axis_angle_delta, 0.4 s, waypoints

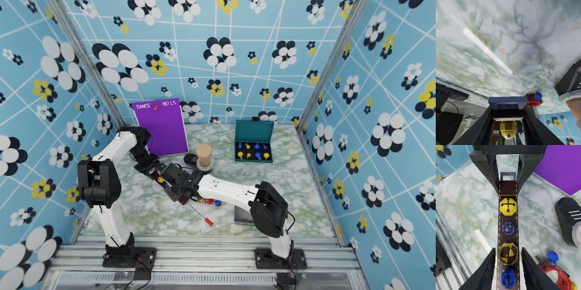R 243 144 143, 35 49 -80, 79 -62 -3, 40. L 322 246 115, -23 -28 -93, 79 -62 -2, 40. Camera -110 -53 880, 63 1 -78, 1 -100 0

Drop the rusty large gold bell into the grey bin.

right position: 0.0 0.0 -0.5; rotation: 0.93 -0.12 -0.35 0.6; gripper: 4.1
left position: 0.0 0.0 0.0; rotation: 0.76 -0.20 -0.62 0.1; gripper: 0.0
